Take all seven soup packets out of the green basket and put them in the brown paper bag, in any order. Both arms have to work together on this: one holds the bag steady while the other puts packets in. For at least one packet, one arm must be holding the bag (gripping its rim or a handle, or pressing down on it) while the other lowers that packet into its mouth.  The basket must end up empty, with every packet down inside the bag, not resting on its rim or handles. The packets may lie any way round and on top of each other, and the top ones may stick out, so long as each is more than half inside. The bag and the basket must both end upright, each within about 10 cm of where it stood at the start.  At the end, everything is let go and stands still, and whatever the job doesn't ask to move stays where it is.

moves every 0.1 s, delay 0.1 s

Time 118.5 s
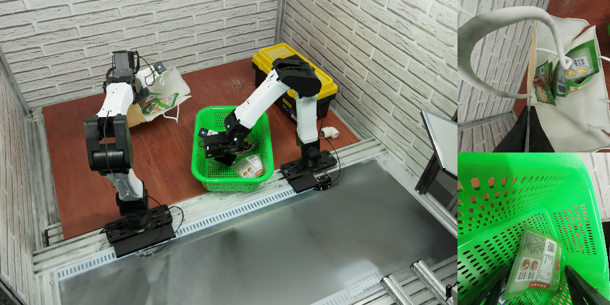C546 R500746501486568572539436567085 L426695520496558581554570453002

R500508503
R500507503
R500508503
R502512502
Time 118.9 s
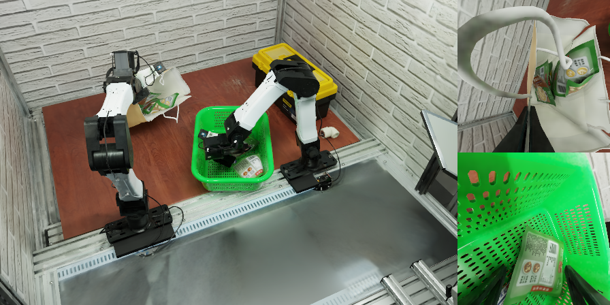C546 R500748502485566573540436566085 L426695520496558581554570453002

R500500500500500500500
R500500500500500500500
hold
hold
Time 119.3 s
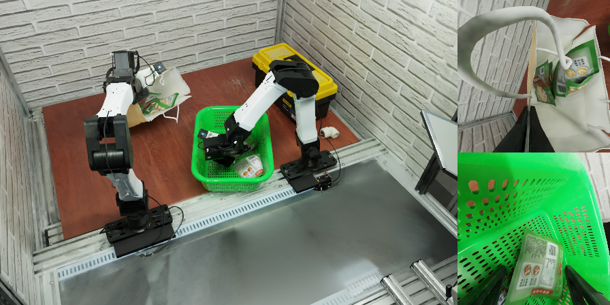C546 R499747502484565574541436565085 L426695520496558581554570453002

R502502502
R503503504
R505503506
R506503508
R507503508
R508502509497500498500
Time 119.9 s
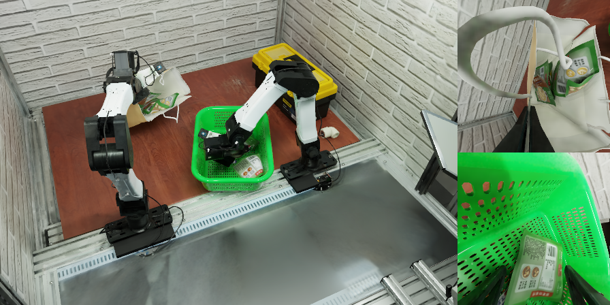C546 R499747503483563576542435563085 L426695520496558581554570453002

R507502506497500497500
R506503503497499497500
R504502501497499497500
R504502501497499497500
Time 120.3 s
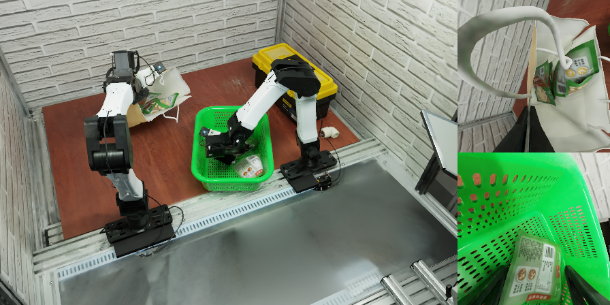C546 R500747505483563576543435563085 L426695520496558581554570453002

R504502501497499497500
R504503501497499497500
R504502500497500498500
R504502500497500498500
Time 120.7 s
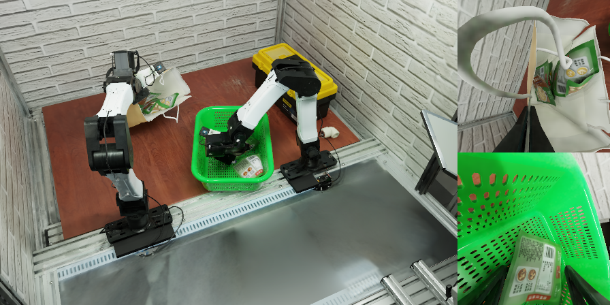C546 R500747505483564575542436564085 L426695520496558581554570453002

R503502499
R503502499
R503502499
R503502499
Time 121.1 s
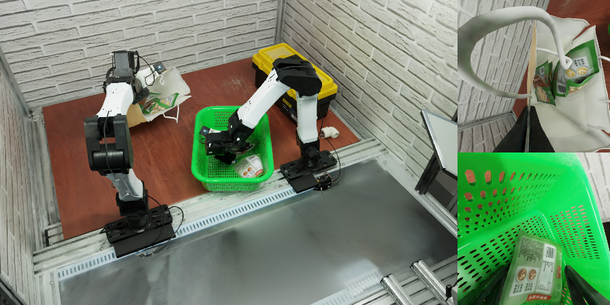C546 R500748505484565574542437565085 L426695520496558581554570453002

R503501499
R503501499
R502501499
R502501500
R502501500
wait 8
R502501499500505499500
R502501498500511499500
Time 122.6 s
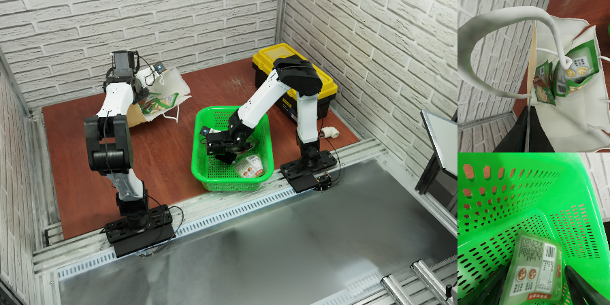C546 R501748505484565574542437565085 L426695520496558581554570453002

R503501497500516499500
R502501497501519501500
R503501497501520503500
R504502497501521503500
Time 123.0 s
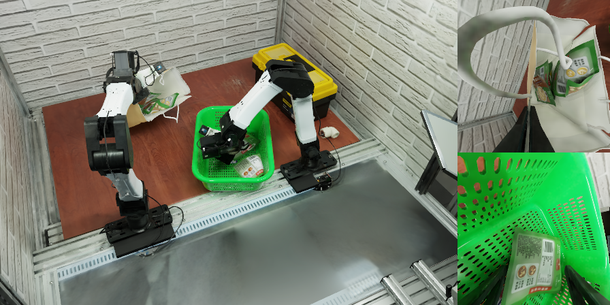C546 R502747505497566575547435559085 L426695520496558581554570453002

R504502500501516504500
R505502502501510503500
R505502504501506503500
R504502505501503503500
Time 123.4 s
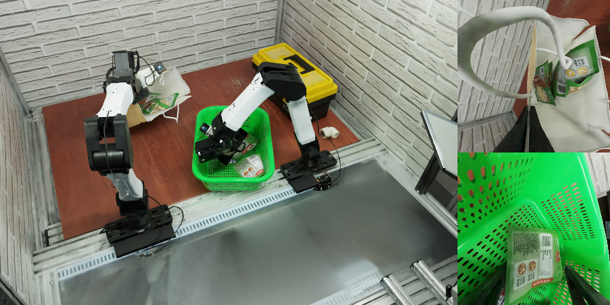C546 R504748504506566575555435552085 L426695520496558581554570453002

R503502504501502502500
R501502504
R497502503500502502500
R497502502500502502500
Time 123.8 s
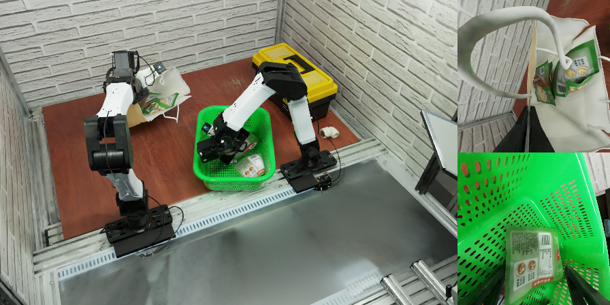C546 R505747505506565576556435551085 L426695520496558581554570453002

R497502503500502502500
R497502503500502503500
R497502502500502503500
R497502502500502502500
R497498503500502502500
R498494503500502502500
R498491503500502503500
R497488503500502503500
R494486503501501504460
R492483504502501506460
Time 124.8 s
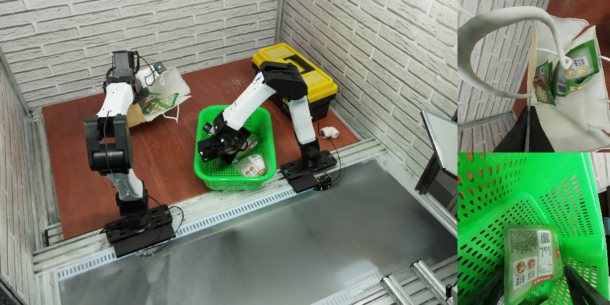C546 R507747505510567574554434552076 L426695520496558581554570453002

R489479504503500507460
R486477503503500508460
R485474503503500508462
R483472503503500508482
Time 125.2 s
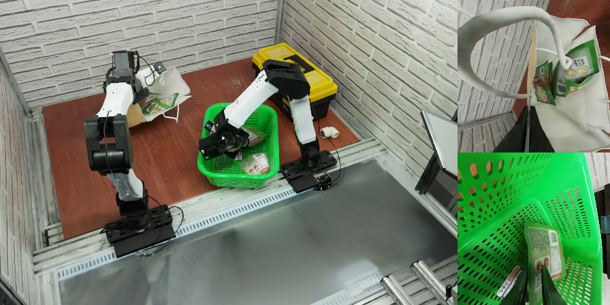C546 R509744505512566575552432552013 L426695520496558581554570453002

R482475501501501510491
R481479499499501512493
R482475499497502514500
R483468502498502513500
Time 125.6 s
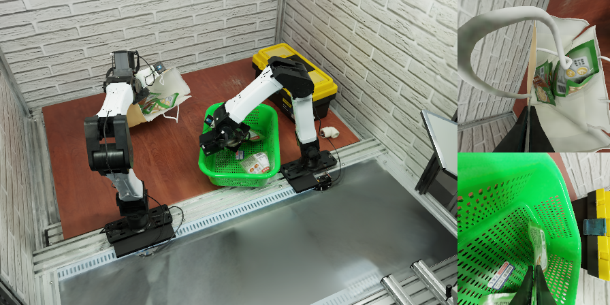C546 R510737506513563576550429550003 L426695520496558581554570453002

R483470502499501512500
R483475503502500511500
R485484503503499509498
R484487503503500509498
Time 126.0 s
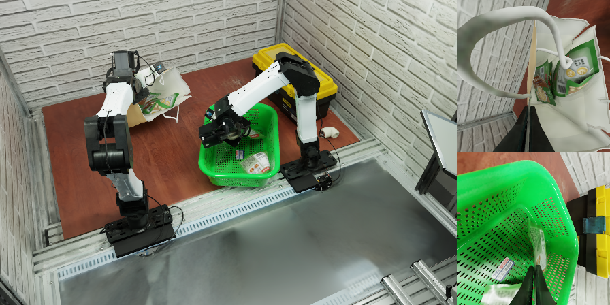C546 R510733506512567574553433552002 L426695520496558581554570453002

R483487503503500509498
R483487503503500510498
R485488503503500509498
R489491504503500507498
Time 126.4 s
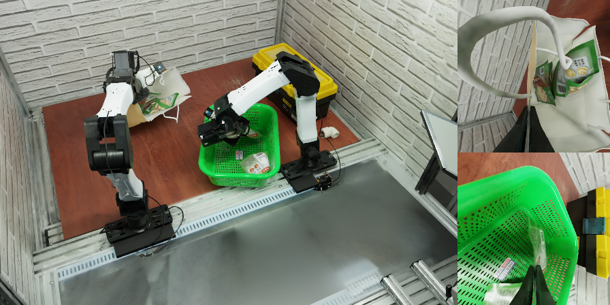C546 R509732506511567573554434552002 L426695520496558581554570453002

R491493504503500506498
R494496503503500504498
R496497502502500503498
R498499501
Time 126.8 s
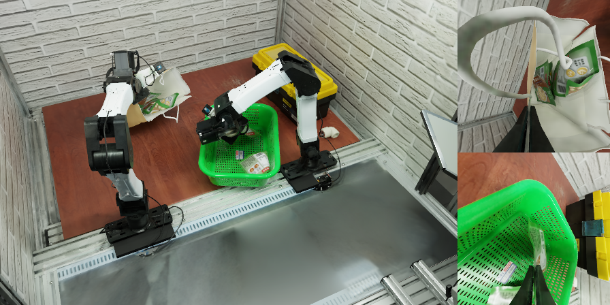C546 R507730507508566575557435551002 L426695520496558581554570453002

hold
hold
hold
hold
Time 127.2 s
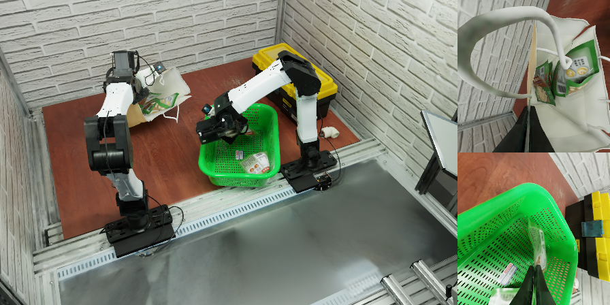C546 R506730507507565576558436550002 L426695520496558581554570453002

R500491498501492501498
R500481498502484501498
R501473497503477501498
R500472496504472499498
R497473494505470497498
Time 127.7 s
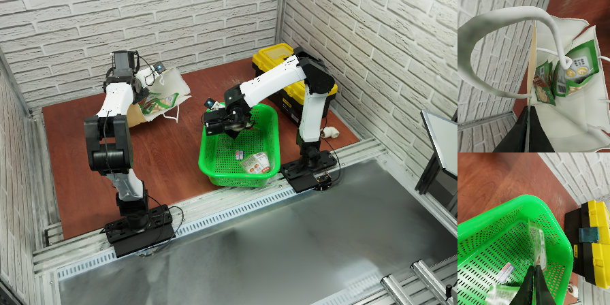C546 R507722507493565576556440556002 L426695520496558581554570453002

R496474493505469496498
R494471490506469496498
R494469488506469497498
R494465484506468497498
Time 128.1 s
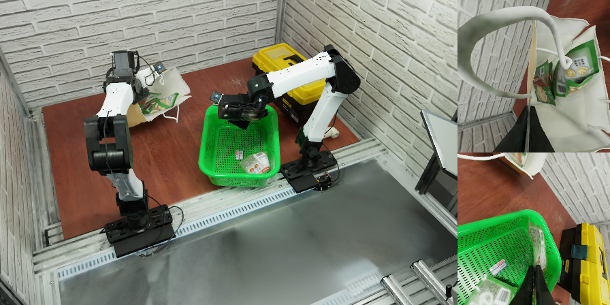C546 R507711506471561574541439567002 L426695520496558581554570453002

R494464482506468497498
R493462479505468496498
R491459475504467497498
R487457475503467498498
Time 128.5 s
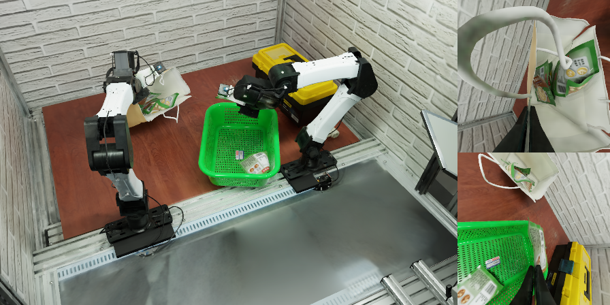C546 R509697503452556567523434572002 L426695520496558581554570453002

R486460475503466499498
R482468478503466499498
R477473479503465499498
R470478483503465501498
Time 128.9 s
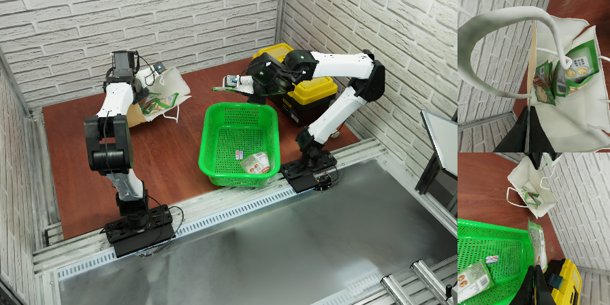C546 R508684500436554554504432573002 L426695520496558581554570453002

R464479483502463503498
R457484484502462505498
R453485484502460507498
R448487484502458509498
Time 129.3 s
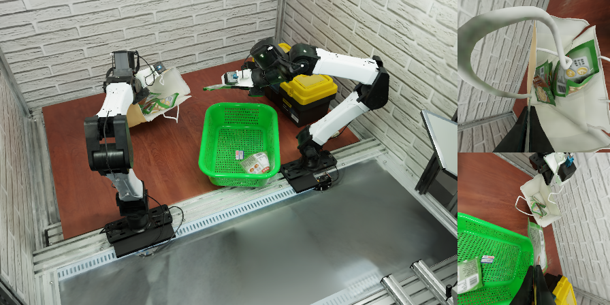C546 R504682502427556539485431571002 L426695520496558581554570453002

R447489485503457510498
R448491485503458511498
R449492485503460511498
R451496491504468513498
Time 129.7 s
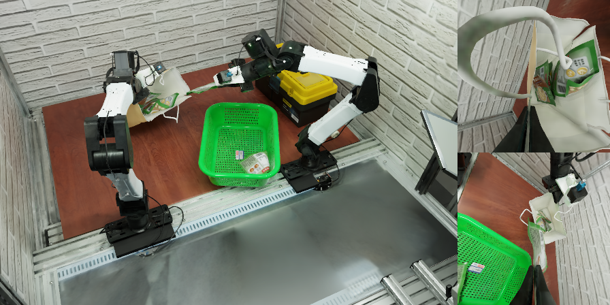C546 R493684504419557518466432565002 L426695520496558581554570453002

R452497498505476515498
R454500503506483516498
R455508508507487515498
R456512512508490515498
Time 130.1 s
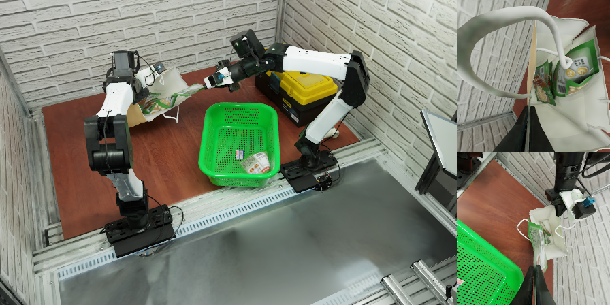C546 R482688507415552507461428557002 L426695520496558581554570453002

R456509514509491515498
R456506516507491514498
R455504517505491512498
R458504516503491510498
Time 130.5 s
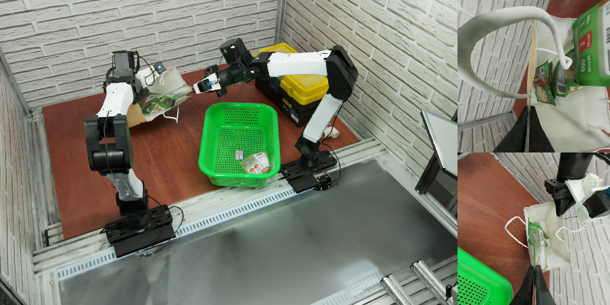C546 R471696514412547508464424553002 L426695520496558581554570453002

R458501516502491508498
R457499517500491507498
R459497516500491507498
R461499514500491506498
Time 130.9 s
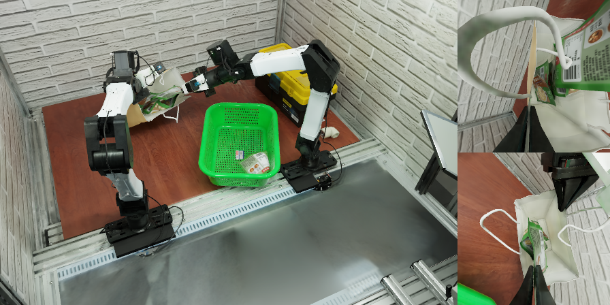C546 R461702523412548507463424554002 L426695520496558581554570453002

R466502510499491505498
R469502507499491505498
R473502505499491504498
R479500500499492505498
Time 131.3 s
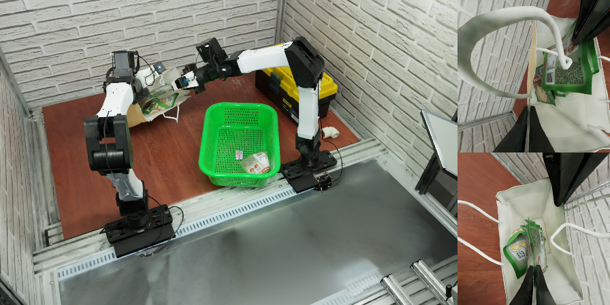C546 R453704529413548506463425555002 L426695520496558581554570453002

R482501498500492505498
R484503497500492504498
R483505498500492504498
R483507499500492504498
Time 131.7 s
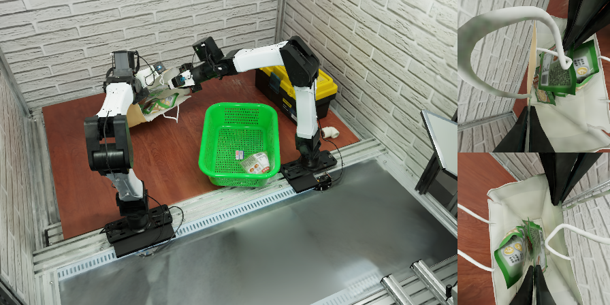C546 R450704531412548506463425555002 L426695520496558581554570453002

R484508498500492504498
R484507498500492504498
R484509498499493504498
R486510498499493503498
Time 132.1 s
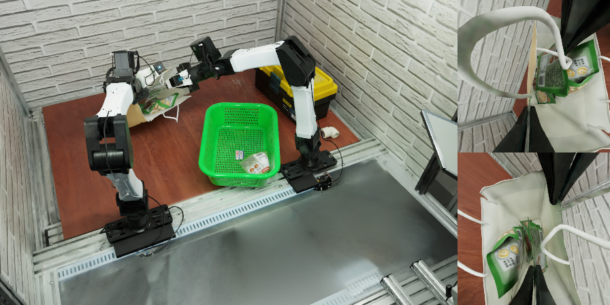C546 R448704532412547505463425554002 L426695520495558581554570453002

R489511497499493503498
R490510495499493502498
R491510494499493502498
R491510493499493502498
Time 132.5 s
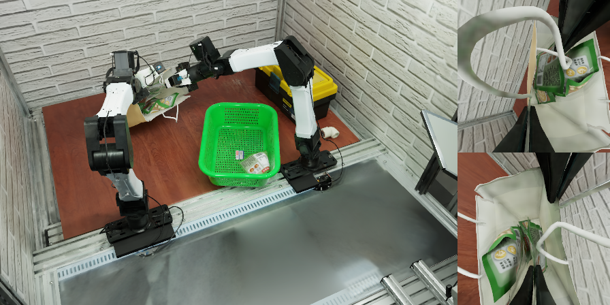C546 R447705533411546505464424554002 L426695520495558581554570453002

R491510493499493502498
R492510493498494501498
R496510494498495500498
R499504495499497500498
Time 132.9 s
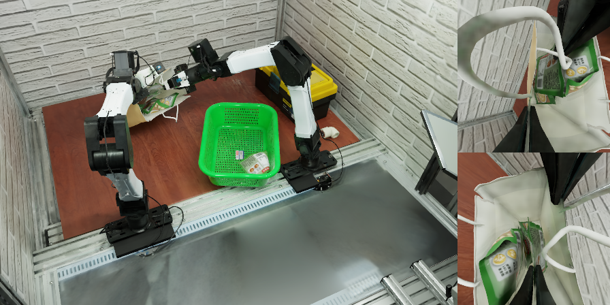C546 R445708533411546502462424553002 L426695520495558581554570453002

R500492496
R501490497
R501491499
R501491500
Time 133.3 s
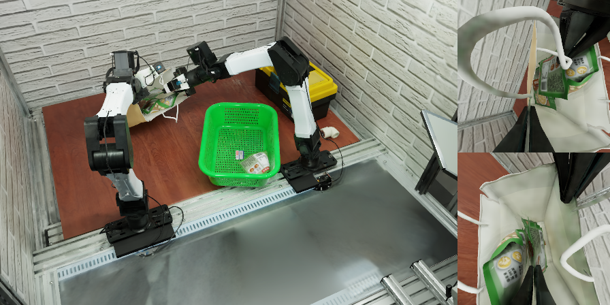C546 R444710532411546499461425553002 L426695520495558581554570453002

R501491500
R501491500
R501492500
R501495501
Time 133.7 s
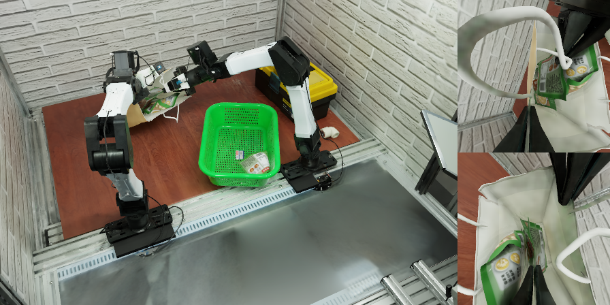C546 R444708532411546499461425553002 L426695520496558581554570453002

R501498501
hold
hold
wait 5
R501501500500500500526
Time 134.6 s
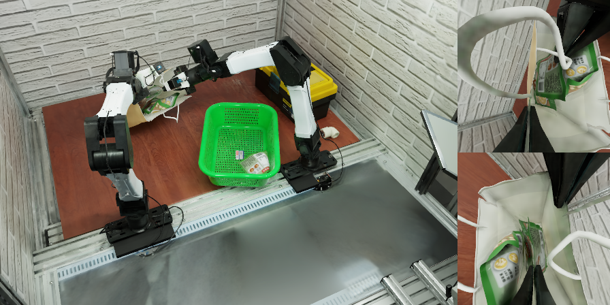C546 R445707532411545500462424553002 L426695520496558581554570453002

R502499500500500500526
R516489495500500500520
R530480491
R540478486499501498540
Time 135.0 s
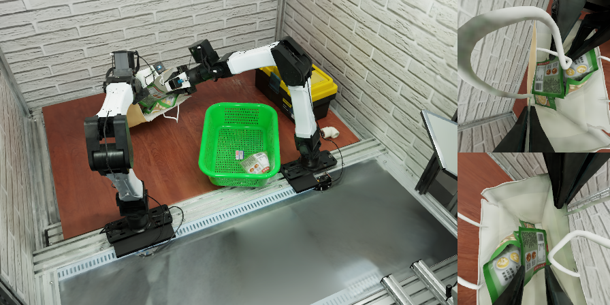C546 R447706531410544500462424552028 L426695520496558581554570453002

R543482485497502495540
R533496486495501493539
R533515485492504485518
R536528484489508479509
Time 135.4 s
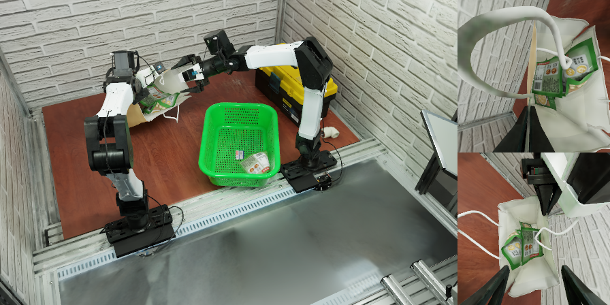C546 R458694527409542502465422551080 L426695520496558581554570453002

R530530487489507480500
R534528484488509479500
R536529480488510477500
R531527481489509480500
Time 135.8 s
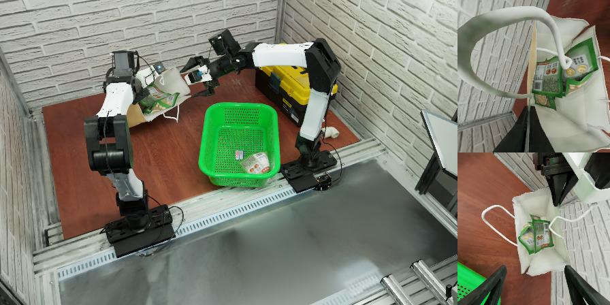C546 R467698524416554505458430559085 L426695520496558581554570453002

R535527480488510478500
R539530480487511476500
R533528483489509479500
R536525481489510478500
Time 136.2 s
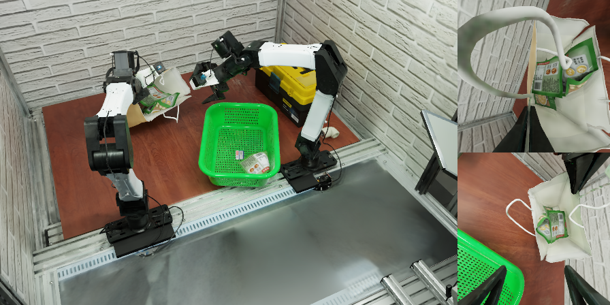C546 R476701519426567507453442567085 L426695520496558581554570453002

R540524479489511477500
R534521482490509480500
R537519481490510479500
R541519480489512478500
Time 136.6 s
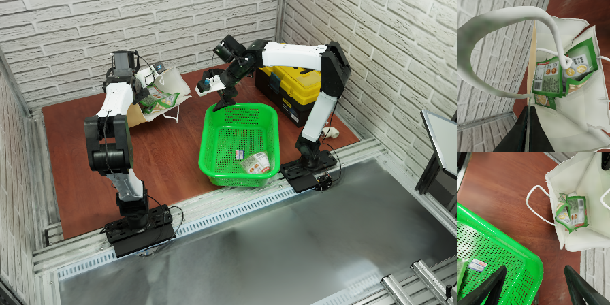C546 R485706514439579507451455575085 L426695520496558581554570453002

R534516482491510481500
R537514481491510480500
R541515480490511478500
R534512482491509481500
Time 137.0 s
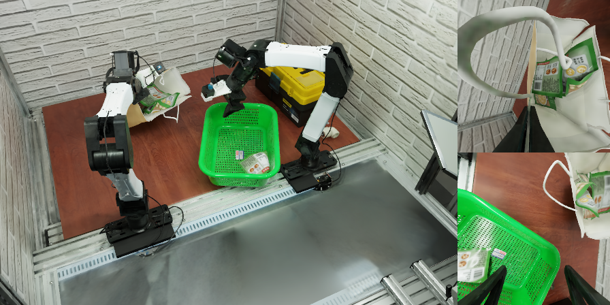C546 R494710510452588505452469582085 L426695520496558581554570453002

R538512480491510480500
R541511479491511479500
R535509482492509482500
R540511480491510480500
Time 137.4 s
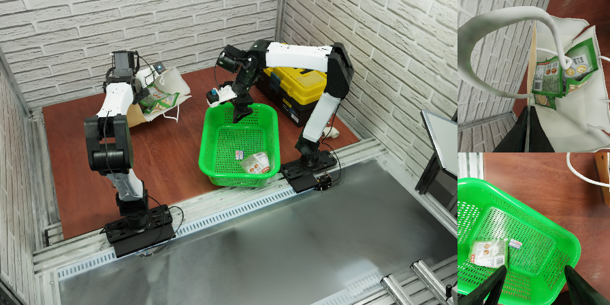C546 R503713505466594502455482587085 L426695520496558581554570453002

R544513478491511477500
R538512481492509480500
R542514479491510477500
R545517479490512475500
